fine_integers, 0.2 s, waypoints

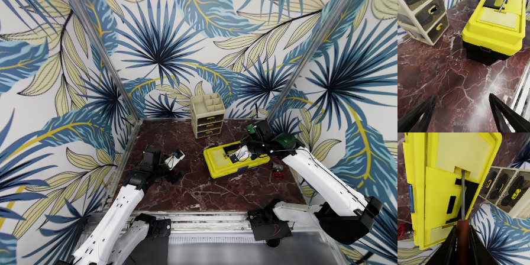R 287 -185 247, 50 10 -86, 75 45 49, 21. L 242 148 175, 40 -61 -69, -83 -55 1, 90. Camera -28 79 797, 62 -7 -78, -9 -100 2
28653,-18540,24721,13773,23228,4947,2112,24194,14813,17466,22790,-12164,9761,8973

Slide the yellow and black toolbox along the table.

28256,-18600,24413,13939,23135,4644,0,24192,14814,17469,22794,-12164,9746,8886
